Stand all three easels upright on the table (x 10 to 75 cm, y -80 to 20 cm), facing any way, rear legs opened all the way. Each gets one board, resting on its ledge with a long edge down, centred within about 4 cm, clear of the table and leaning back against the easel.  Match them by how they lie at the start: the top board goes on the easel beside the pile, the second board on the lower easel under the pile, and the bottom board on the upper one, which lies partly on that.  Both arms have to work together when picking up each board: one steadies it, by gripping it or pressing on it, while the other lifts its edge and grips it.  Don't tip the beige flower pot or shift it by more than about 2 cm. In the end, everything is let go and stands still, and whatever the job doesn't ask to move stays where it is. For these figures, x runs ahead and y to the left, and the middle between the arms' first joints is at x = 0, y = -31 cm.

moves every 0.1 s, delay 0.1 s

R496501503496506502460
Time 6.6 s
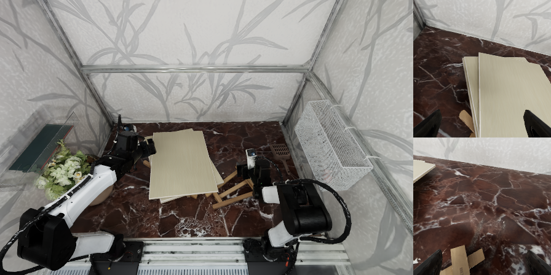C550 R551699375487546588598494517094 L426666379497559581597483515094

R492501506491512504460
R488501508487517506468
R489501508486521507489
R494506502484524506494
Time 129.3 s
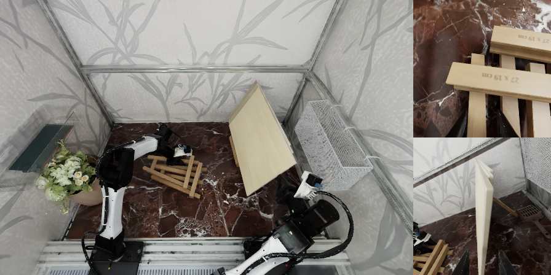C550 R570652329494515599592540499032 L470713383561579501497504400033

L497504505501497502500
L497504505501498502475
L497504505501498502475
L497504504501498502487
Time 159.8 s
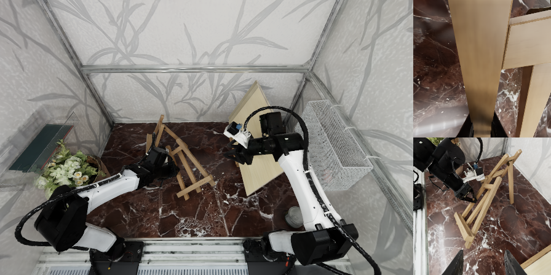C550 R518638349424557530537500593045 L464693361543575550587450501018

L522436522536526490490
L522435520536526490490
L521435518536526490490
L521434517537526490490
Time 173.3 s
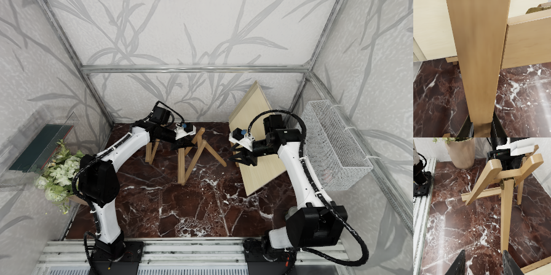C550 R522647349419556519522498598041 L486666380582557508500514401018

R523497484496519506500 L526538531502497504490
R525495482496522508500 L522542528502496504490
R525497480495524509500 L512541524502496504490
R525498481495524510500 L505536523503496503490
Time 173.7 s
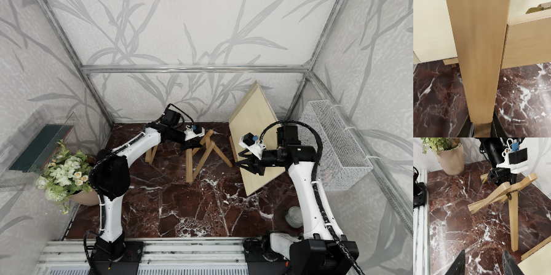C550 R529644341421551535541501591041 L495675384582557507499513401018

R524500483495524510500 L500531521503496503490
R524502486495524510500 L498532517502496503490
R523504488495524510500 L497530514501496504490
R523505489495525511500 L496528511500496505490
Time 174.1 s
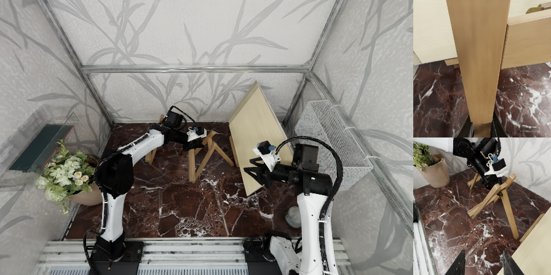C550 R537641333428544554562506578041 L496679387582556509499516401018

R523507491496525511500 L496523511500496505490
R523508492496525511500 L496521510499496505490
R523509495497524511500 L495522510499496505490
R524510497496524512500 L495522510499496505490
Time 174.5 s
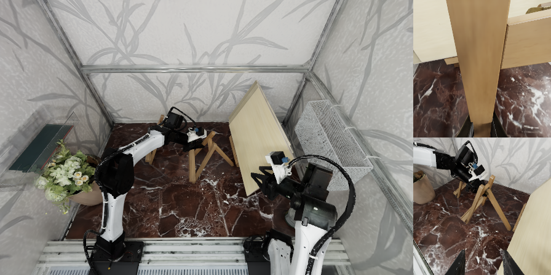C550 R543640327441536572580512559041 L496680388582556509500517401018

R524510498497524512500 L496519508499497504490
R524510498498524511500 L498512506500498503490
R524511499498523511500 L499504503
R526511501499523511500 L499499502
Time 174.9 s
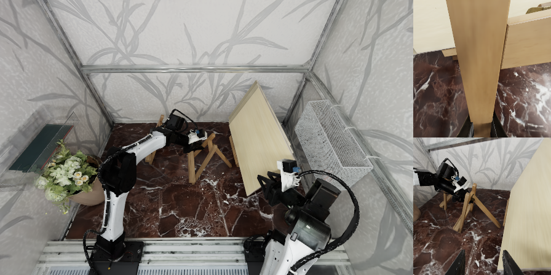C550 R549642325458531586591521537041 L496686389580559510502515401018

R530512504499523512500
R532513505499523512500
R534512508499521511500
R534511510500517509500
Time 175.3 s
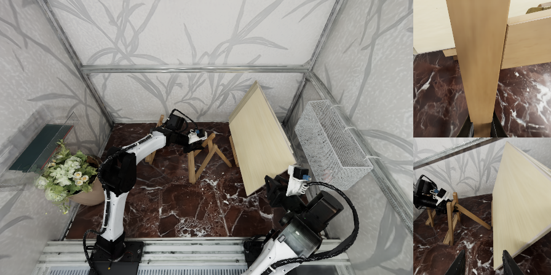C550 R557644324478527594594531513041 L496685389580559511502515401018

R532510510500514507500
R528508509500512505500
R525506508500510503500
R523506508500509502500
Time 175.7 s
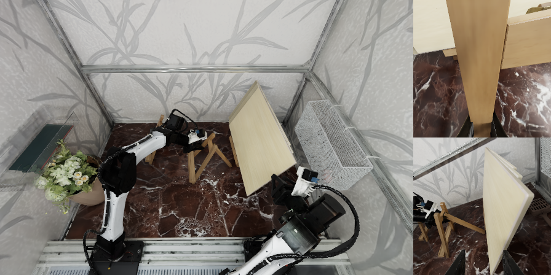C550 R563646326487525596592540502041 L496685389580559511502515401018

R524507507500509501500
R524508507499509500500
R523507507499508500500
R523507507499508500500
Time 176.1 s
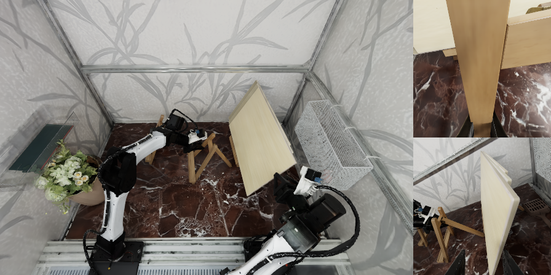C550 R566647327489523597591542500041 L496685389580559511502515401018

R524509507498508501500
R522510506498508501500
R520509505498507500500
R518508504498506499500
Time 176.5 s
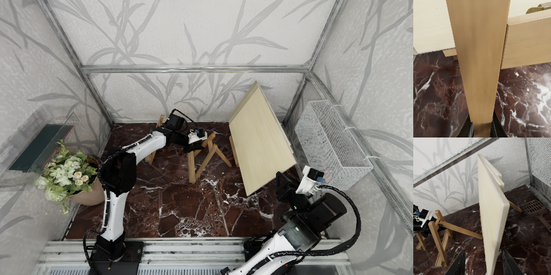C550 R568647328491522597590544498041 L496685389580559511502516401018

R516508504498506499500
R515508503498505499500
R515508503498505499500
R513507503498504500500
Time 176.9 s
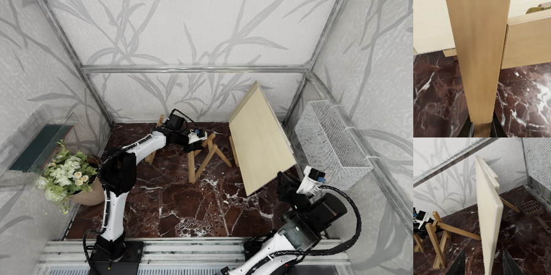C550 R569647328493522597590544496041 L496685389580559511502516401018

R509505502498503499500
R504502501
hold
hold
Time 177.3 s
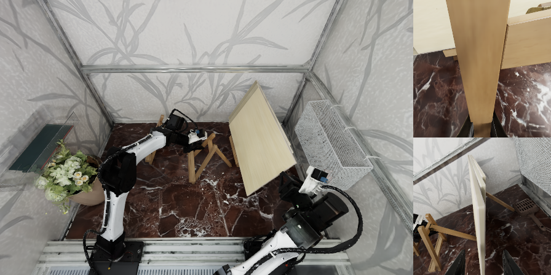C550 R572649329497524597589544492041 L496685389580559511502516401018

hold
hold
hold
hold
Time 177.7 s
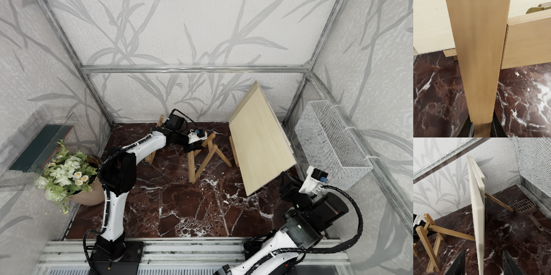C550 R573649329497525597590543492041 L496685389580559511502516401018

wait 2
L500500499499500500523
L500501500499500500523
L501500499499500499517
L502500497
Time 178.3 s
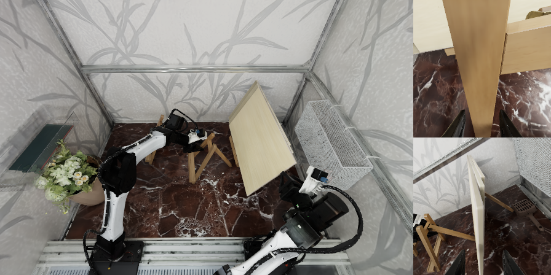C550 R573649329497525597590543492041 L496685390579560512502517401039

L497496496
L493490496
L491485495
L489478495
L490470496
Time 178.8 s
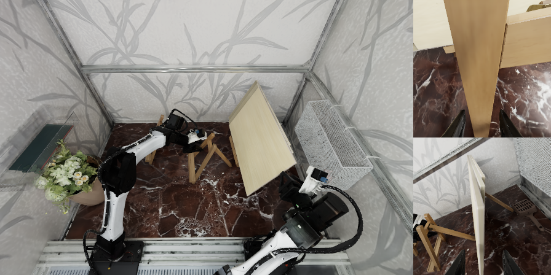C550 R573649329497525597590543492041 L494686390578562511503515401039

L492463496502502497500
L493453493502500495500
L493447488501498494500
L492443486500496493500
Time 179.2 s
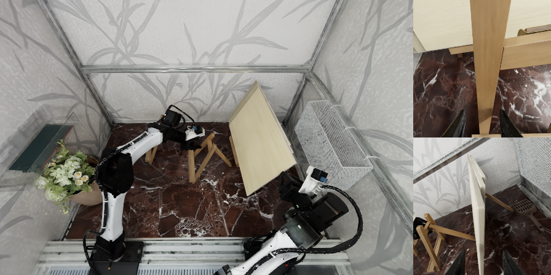C550 R573649329497525597590543492041 L492679390578561513504516401039

L496442486500494491500
L500445486499493491500
L503451486498492491500
L513457487497492491500
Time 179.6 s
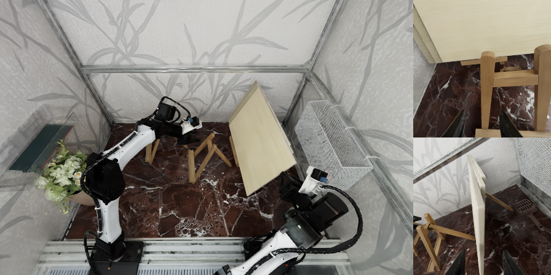C550 R573649329497525597590543492041 L491661387581555519511518402039

L521461489498491491500
L527463490498490492500
L534465493499489491500
L536465498501488490500
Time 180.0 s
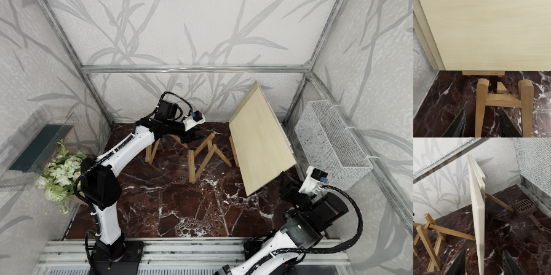C550 R573649329497525597590543492041 L497652383582551524519514403039

L538464502503488489500
L540466504504487489461
L542471506504487489461
L543479508503487489483
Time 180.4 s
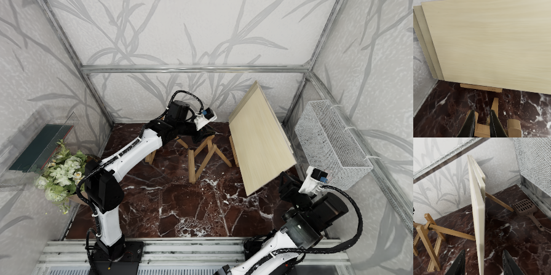C550 R573649329497525597590543492041 L509644380583546531528513405008

L545490510502487489500
L546500512501486490500
L546503512500486490500
L546502510501486489500
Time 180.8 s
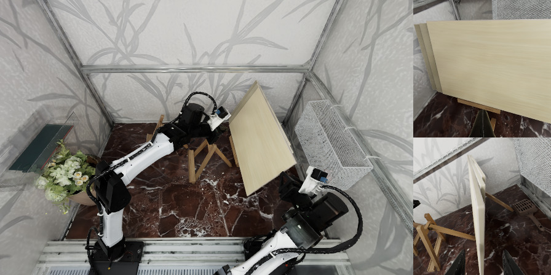C550 R573649329497525597590543492041 L524642379583539539538512408000

L545500509502486488500
L543500509503486487500
L542505510503486486500
L541510511503486485500
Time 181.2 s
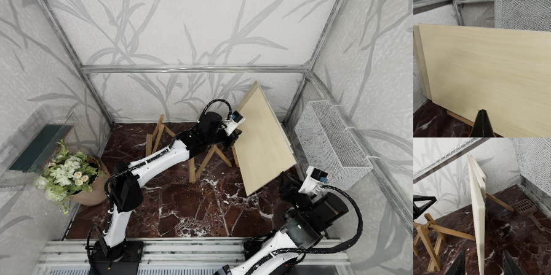C550 R572649329497525597590543492041 L538645378582533547547509412000

L537513512503487486500
R504496505502499499500 L530519515503487486500
R508493510503499498500 L523521517503489486500
R509493511503499498500 L514515516503491488500
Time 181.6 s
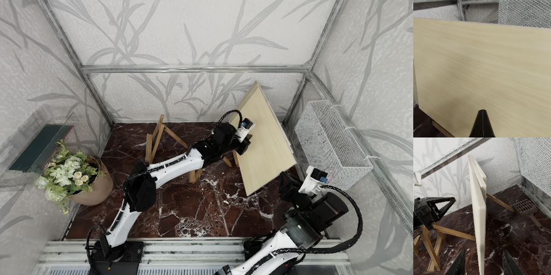C550 R572648329496523597591542494041 L551654379579525557557504418000

R507497514503498499500 L510512514502493490500
R505501517502497499500 L510511511502495492500
R502505520501495499500 L513510508502497493500
R504508521500496500500 L515510506502498495500
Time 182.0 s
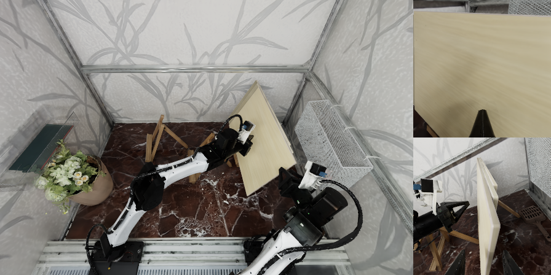C550 R571646333489520597591541502041 L552657382577521561562502421000

R507508518500499500500 L515506504501499496500
R506509514500500500500 L513503502501499496500
R505509511499500501500 L510502502501499496500
R504511510498500502500 L508505502
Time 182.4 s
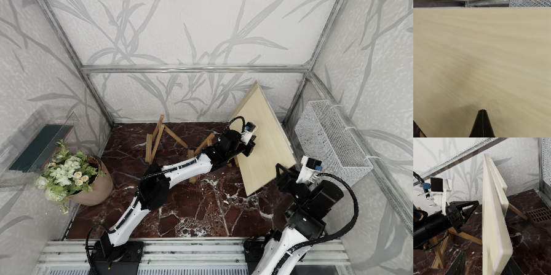C550 R569647337482520596591541508041 L556659383577518561562502421000

R504512509497500503500 L508509502
R504514509496500503500 L509510502
R503514508496500503500 L509510501
R504513507497501502500 L508509501
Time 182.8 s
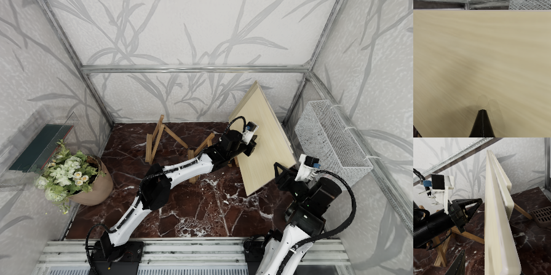C550 R568648339478521595590543511041 L557659384577517561562501422000

R505511505498502501500 L506508501
R506509504498502501500 L505508501
R506508503498502501500 L504509501
R506508503498502501500 L504510501
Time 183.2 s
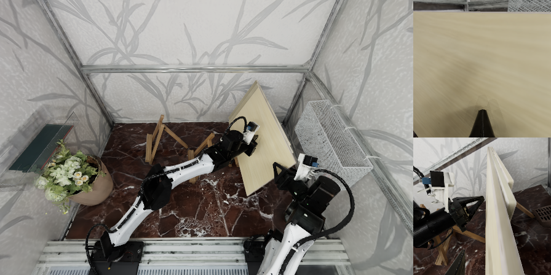C550 R568649340477522595589543512041 L558658384577517561562501422000

R506507503 L504510501
R505507502 L504509500
R504505502 L502504500
R503503501 L501498500
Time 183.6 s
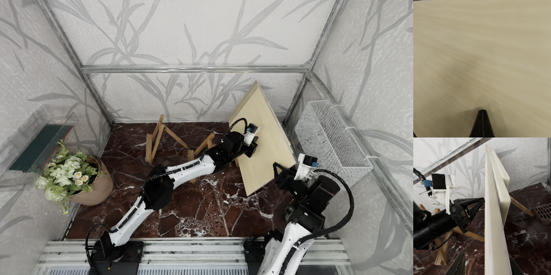C550 R569651341477523595589544510041 L559662384577518562563501422000

R502500501 L501497499
L501498500
hold
hold
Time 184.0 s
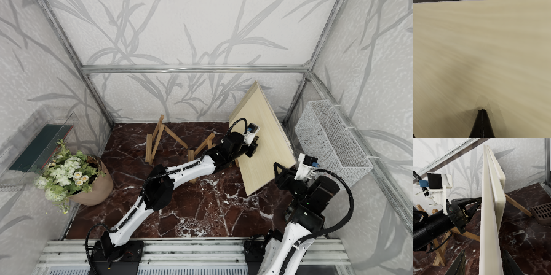C550 R569651341479523595589544509041 L559661384577517562563500422000

hold
hold
R500500500500500500460 L501501500
R501501500500500500460 L503502500
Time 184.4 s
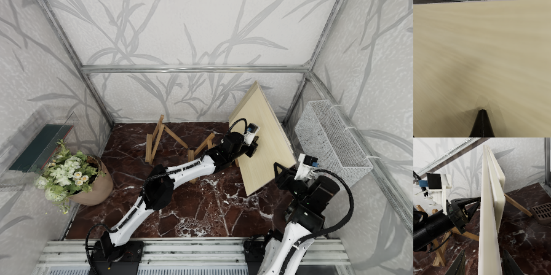C550 R570651341479523595589544509030 L559661384577517562563500422000

R501501500500500500481 L503502500
R499500499500500500493 L502504500
R497501499500499501493 L501504499
R497501499500498501493 L501504499
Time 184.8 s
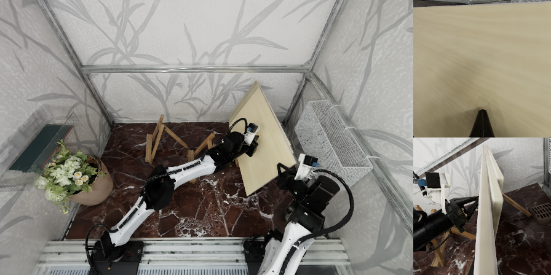C550 R570651341479524595590544509008 L559660384576516563564500423000

R497500498 L501504499
R497499498 L501504499
R496497497499497501493 L499498498
R496495496499496501493 L496491498
R497493496499496502493 L492484497
R497491495498496503493 L489476497
R497488495497498504493 L484466496
R498486494496499506493 L480455495
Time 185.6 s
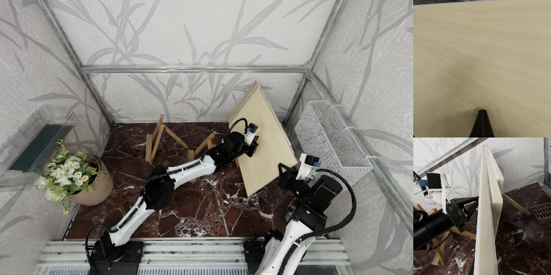C550 R571651341478525594589544509008 L559661384576517563564501423000

R495475494496499505493 L474442488
R492466493498499504493 L468434481
R491458493499499503493 L461431473
R491452494 L457431468
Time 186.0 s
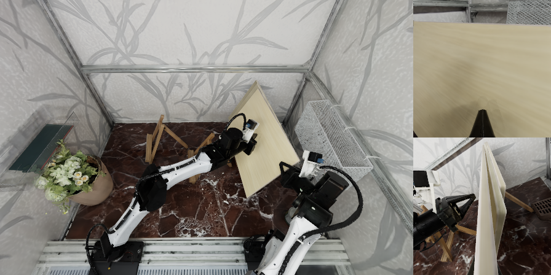C550 R570646339476529593587549507008 L554652381576519562563501422000

R494445496503500499493 L455435464
R496439497505501497493 L455439463
R497440498506502497493 L454454465
R498443499507503496493 L455467466
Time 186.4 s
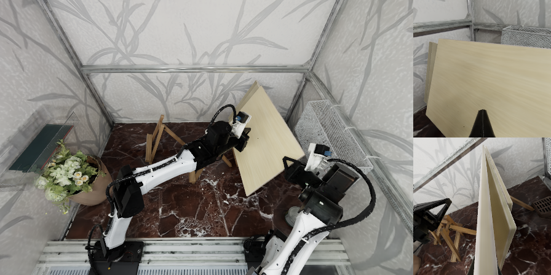C550 R570635339478532592585552502008 L542633372577516562563500422000

R498445499508503496493 L455479468
R497455499508502496493 L466486478
R498452501509503495493 L466484478
R498448502510504494493 L463482476
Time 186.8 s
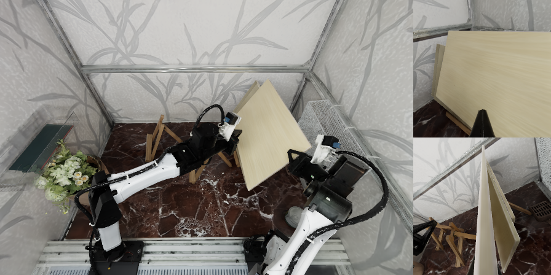C550 R571626339482532593585553498008 L532628364577517561562501422000

R499439503511506493493 L456482471
R500445502512506492493 L464479476
R495446501513504492493 L463476476
R490448502513503492493 L462480475
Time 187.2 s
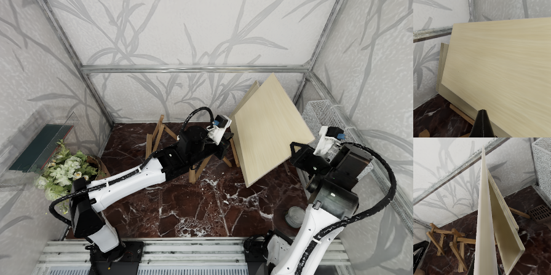C550 R571619341486533593585553494008 L523624358577517561562500421000

R486440503514503492493 L456487472
R489444501515502492493 L464488477
R489444500517502492493 L463497481498497501500
R489446499517503493493 L461511483495496503500
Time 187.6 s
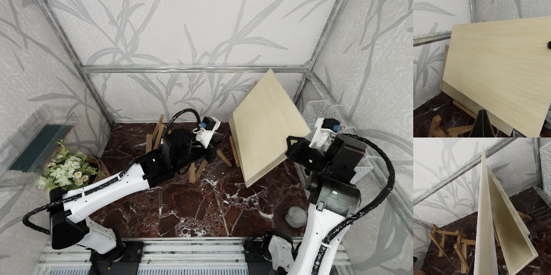C550 R567613343487534593586551493008 L514619351578515561562500421000

R486443500518502493493 L456525483492494506500
R483440500519501494493 L453528484490493506500
R485439499520502495493 L452527487490492505500
R487438498521504495493 L453529488490492505500
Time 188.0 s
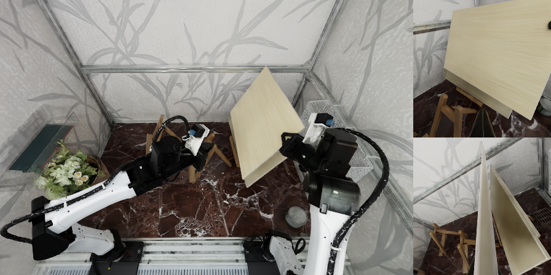C550 R561610344487536593587548494008 L504626346575523562564498423000

R494442497521504497493 L464523492492494504500
R496442497521505498493 L463526494492493505500
R495441497522505499493 L461528494492492505500
R491438498522505499493 L456534491490491506500
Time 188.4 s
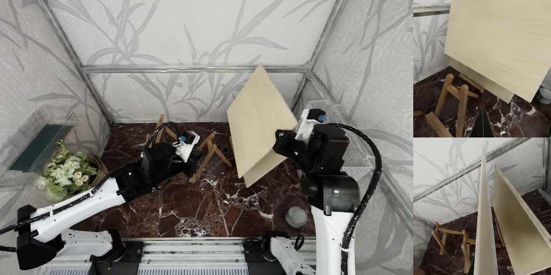C550 R557608345488536593589545494008 L496633343571531563567494426000

R493439497523503500493 L463525493492493504500
R495437496523504502493 L463524494493492504500
R496437496523506503493 L461529493492492505500
R493434497524506504493 L457536491490491506500
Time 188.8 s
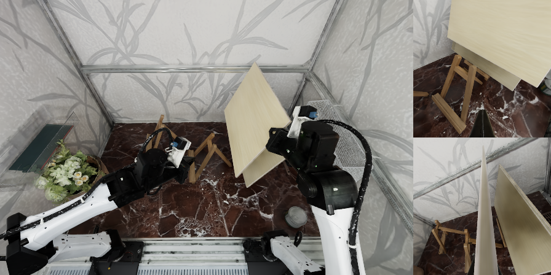C550 R552607346488536592591542495008 L487641341567539564571492430000

R495437496524505505493 L464527493492493505500
R496438497523506507493 L464527492493493504500
R496436498524507508493 L463530491492492505500
R493434499524507509493 L458537488491492506500
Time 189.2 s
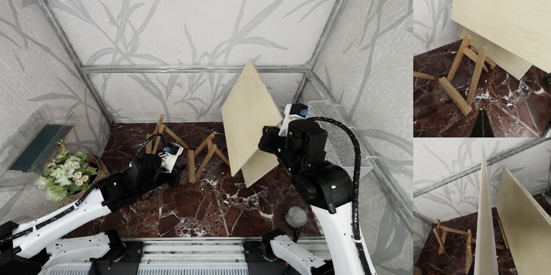C550 R546605346488535593592539497008 L479649339561547564575490435000

R498435498524506510493 L465528491493493505500
R496434498524507512493 L465528491493493505500
R493432498524507513493 L463531490492493505500
R486431498524506514493 L458537488490492506500
